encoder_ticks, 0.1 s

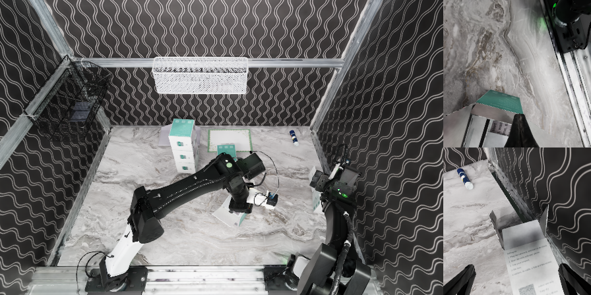R joints -30 66 43 -18 -1 0, 301 -476 161, 65 -37 -66, -49 -87 0, 92. L joints -62 128 130 -76 19 42, 187 -150 169, -16 -37 -92, -96 29 5, 0. Camera -123 -47 895, 63 -1 -78, -1 -100 1
1711,2794,2538,1842,2041,2043,92,1339,3506,3525,1182,2259,2528,0

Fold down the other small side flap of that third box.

1711,2794,2538,1842,2041,2043,92,1320,3510,3480,1287,2230,2484,0
